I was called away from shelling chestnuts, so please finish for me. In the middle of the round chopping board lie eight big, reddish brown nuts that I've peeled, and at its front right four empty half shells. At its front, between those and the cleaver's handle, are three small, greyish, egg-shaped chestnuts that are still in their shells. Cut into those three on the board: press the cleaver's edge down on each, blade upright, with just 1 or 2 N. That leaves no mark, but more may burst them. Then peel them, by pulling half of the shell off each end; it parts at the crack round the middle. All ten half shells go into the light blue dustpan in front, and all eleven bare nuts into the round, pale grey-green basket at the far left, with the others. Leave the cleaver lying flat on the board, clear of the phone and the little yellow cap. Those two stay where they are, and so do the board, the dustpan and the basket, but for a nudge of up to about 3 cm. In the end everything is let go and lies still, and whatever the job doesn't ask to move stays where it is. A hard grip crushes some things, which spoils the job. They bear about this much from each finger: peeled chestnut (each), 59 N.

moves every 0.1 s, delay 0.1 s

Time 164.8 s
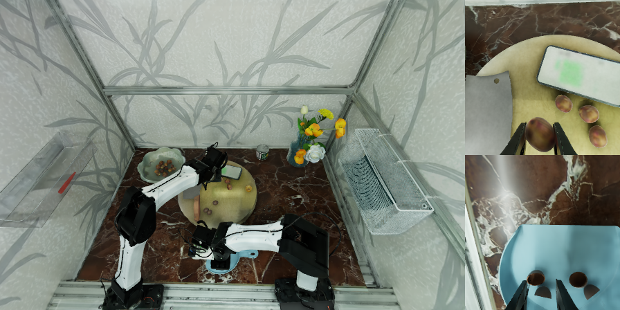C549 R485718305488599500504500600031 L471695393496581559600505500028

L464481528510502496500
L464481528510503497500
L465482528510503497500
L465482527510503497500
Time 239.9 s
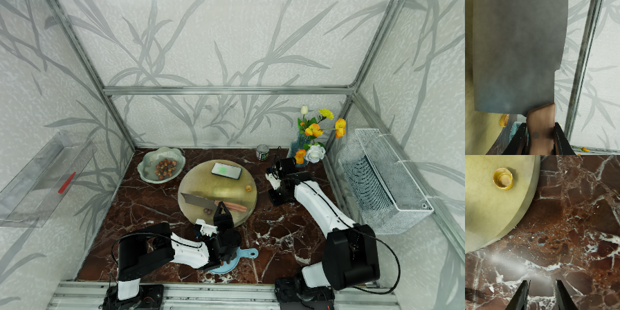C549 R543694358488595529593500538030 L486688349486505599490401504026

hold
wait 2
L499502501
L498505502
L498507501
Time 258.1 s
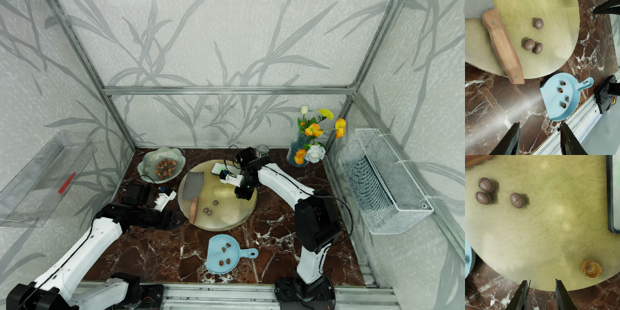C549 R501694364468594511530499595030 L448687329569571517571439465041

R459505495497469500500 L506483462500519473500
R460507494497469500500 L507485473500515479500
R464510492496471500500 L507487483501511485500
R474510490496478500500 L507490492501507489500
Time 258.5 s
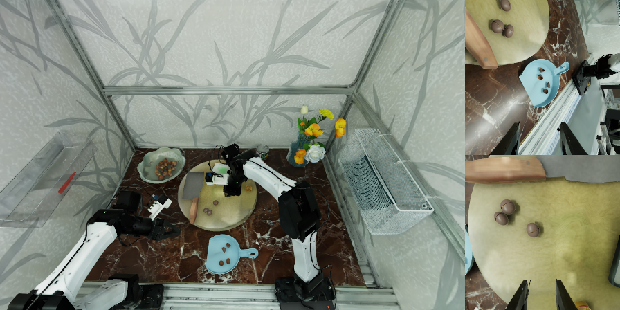C549 R490695366466594504505498600030 L448685321581559508556429458041

R481513490496480500500 L505493497500504492500
R485514490496482499500 L504495499499502493500
R485514493496483500500 L503496500498501494500
R486515492496485500500 L502497501499501495500
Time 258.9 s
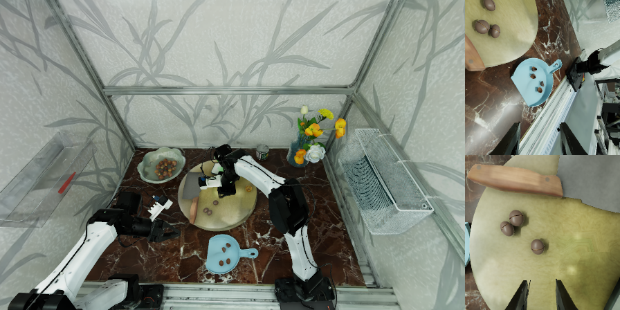C549 R483698366466594497485498599030 L449683320584554505550426454041

R490513491495488500500 L501497501499500497500
R493512491496492500500 L501498500
R495511492496495500500
R496513492496496500500
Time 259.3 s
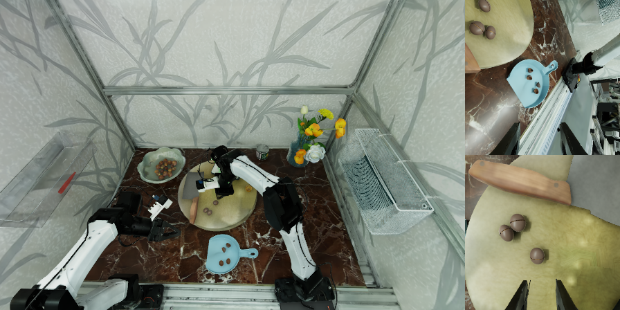C549 R482700366467594494478499598030 L450683320586551504547424455041

R496516492496497500500
R497518492496497500500
R497517491495497500500
R497514491495497500500
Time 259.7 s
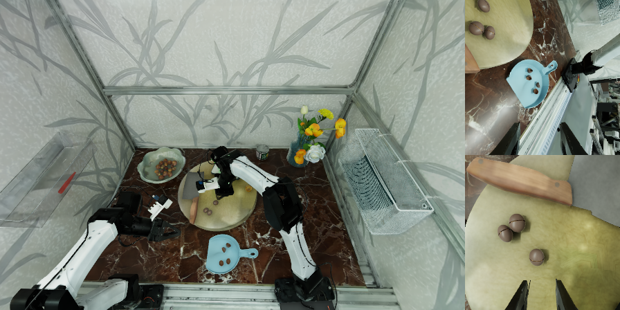C549 R481702366467594494477499597030 L450683320586551504547424455041

R496512492496498500500
R497512492496498500500
R497512492495498500500
R498510492496498499500
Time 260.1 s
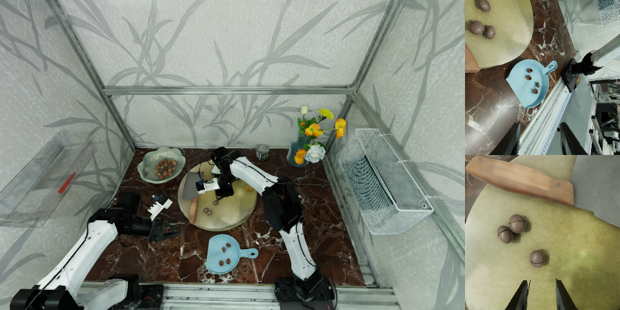C549 R481703365467594493476499597030 L450683320586551504547424455041

R499507494497499499500
R500502496
R501499498
R502499499
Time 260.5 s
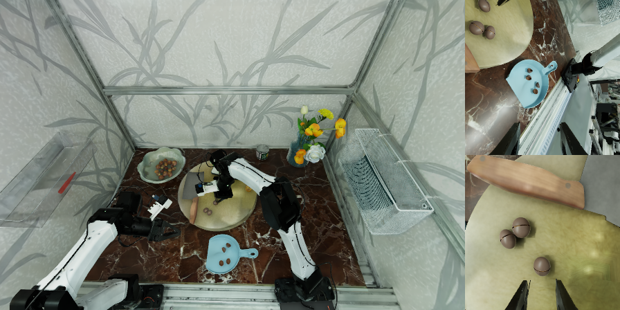C549 R480705364467594490475501597030 L450683320586551504547424455041

R502499499
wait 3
R501503501
R500508501
R500512501
R499513502
R498512504
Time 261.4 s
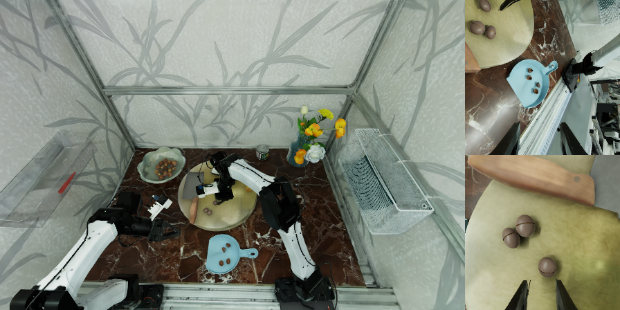C549 R481707362468594488475504597030 L449683320586552504548424455041

R497512505
R497511505
R497511505
R497512505
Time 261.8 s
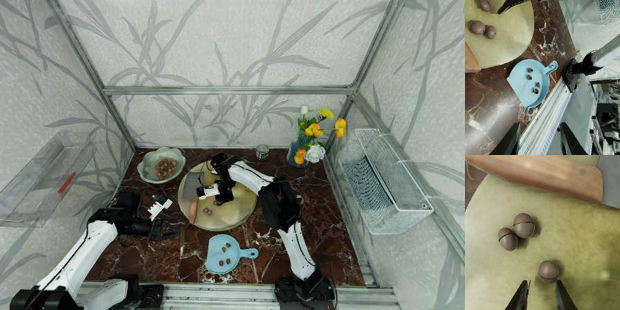C549 R481710362468594489475503597030 L449683320586552504548424455041

R497513504
R497510504
R498507504
R498504504
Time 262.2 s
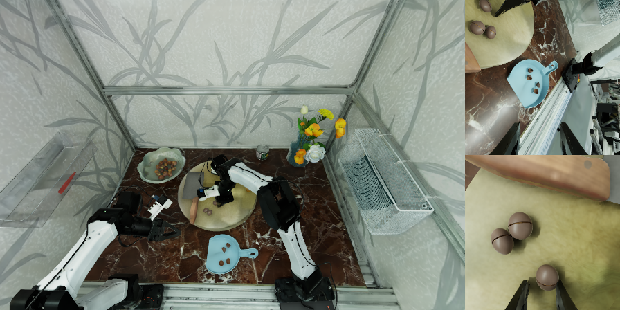C549 R481712363468594489475503597030 L449683320586552504548424455041

R498503504
R498503503
R498503503
R498503503
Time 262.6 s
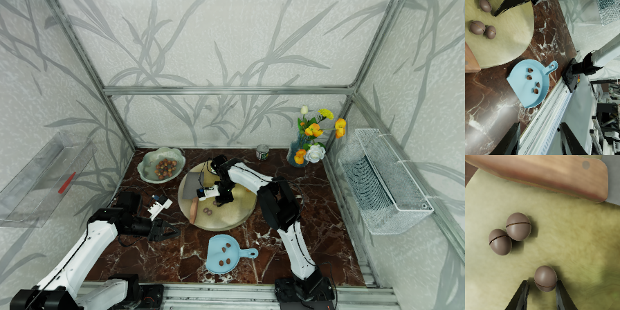C549 R481712363468594489475502597030 L449683320586552504548424455041

R499503502
R500502501
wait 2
R500501501500500500492
R500501501500500500492
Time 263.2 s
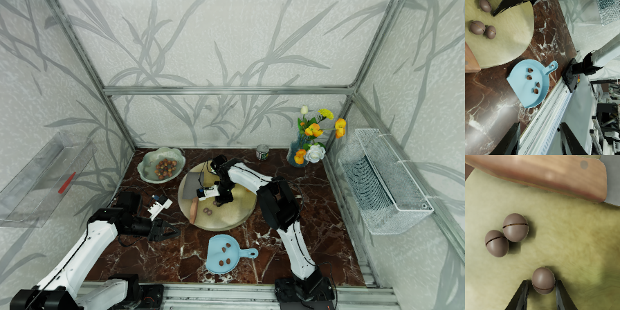C549 R480713364467594490475502597027 L449683320586552504548424455041

R500501500500500500483
R501501499499500500485
R502501498499500500487
R502501498499500499492
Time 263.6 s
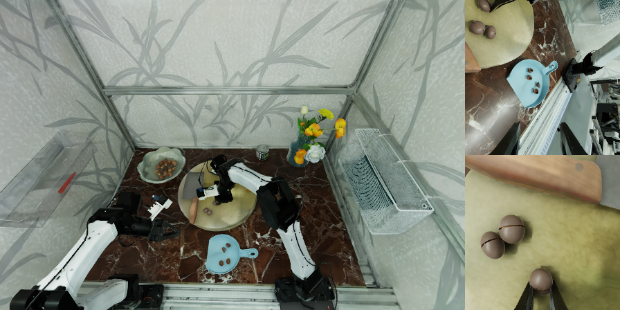C549 R480713364467594491475501597018 L449683320586552504548424455041

R501501497499500499492
R503486495499500499492
R506471494
R507457493
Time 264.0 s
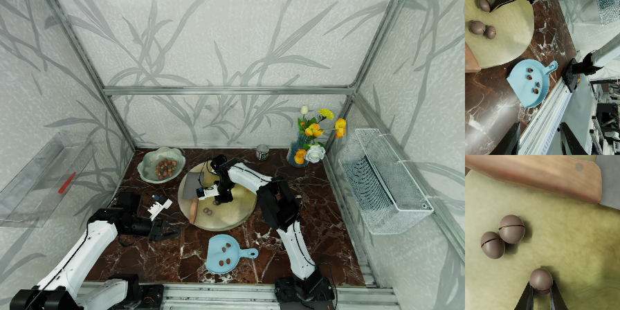C549 R480713364467594490475502597018 L449683320586552504548424455041

R505457495
R502455489506503507490
R502456479511506513490
R504459470514509517490
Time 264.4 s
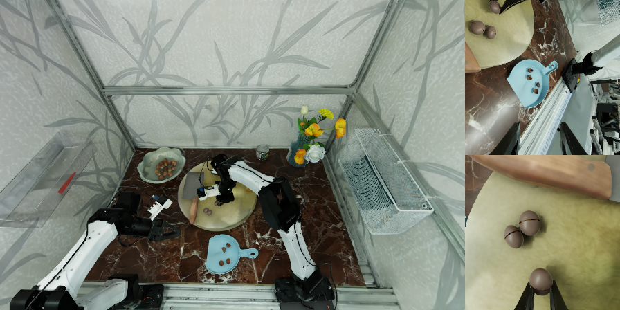C549 R483709359469594487476506597018 L449683320586552504548424455041

R498461471518510521490
R492466477520511524490
R491473480520512524490
R491475482520512525490
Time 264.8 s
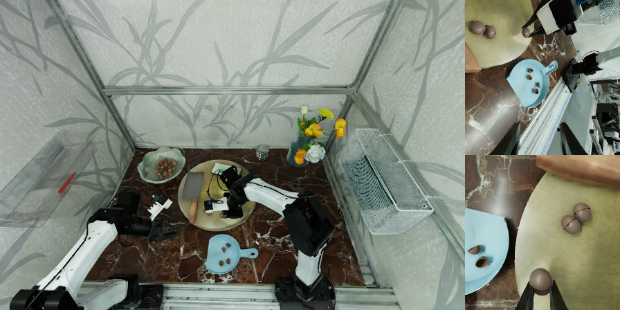C549 R490705343459591497484496599018 L449683320586552504548424455041

R491473483520513525490
R491471485521514525490 L512503497500500502492
R492469486521515525490 L524507494500500503492
R493471486521515525490 L535510492500500504492
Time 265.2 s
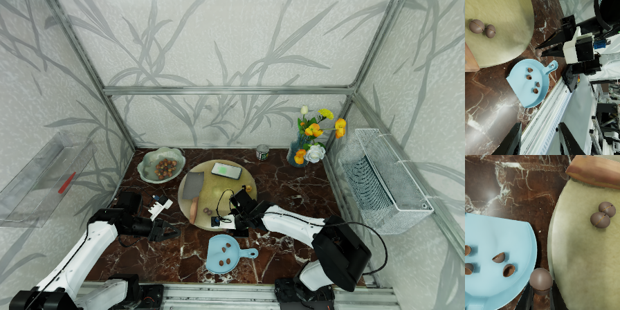C549 R493707328444582514496481598018 L453684318585553502548425454034

R495473486521516525490 L537511497499497505500
R495477487520516526490 L538511503499493505500
R496479489520517526490 L538511507500491505500
R496483492516515523490 L538511509500490504500
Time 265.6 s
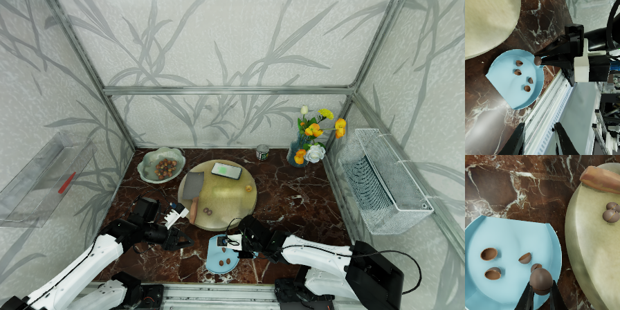C549 R496710315436571528506468595018 L465688311581558496550427452030

R495483494513513519490 L538510511501490504500
R491476505510512517490 L527507514501491502500
R489471512508510515490 L525509515502491501500
R488469516507509514490 L523509514503492500500
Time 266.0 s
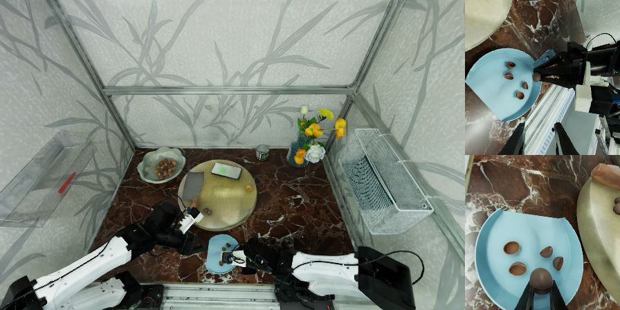C549 R497714310433566535512463592018 L474691311579562498555430455030

R489471514506507513490 L524511511503494499500
R490473512505505512490 L519507510502495499500
R490474511505504511490 L516505512503495498500
R491477509504503509490 L515503511503496498500
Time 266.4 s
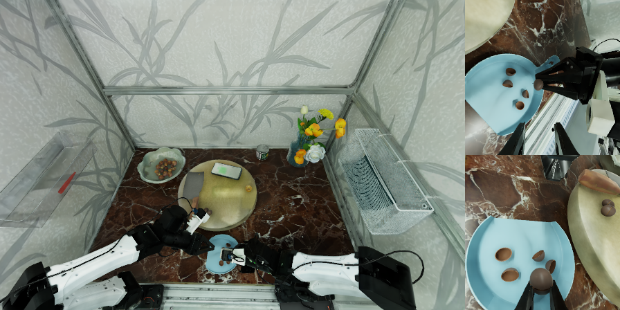C549 R496711312432562539517462591018 L479695312578563500556430456030

R494483506503502507490 L515504509503497498500
R496489504502501504490 L513505508502497498500
R497493503 L512504507502497498500
R498497502 L511505507502497498500
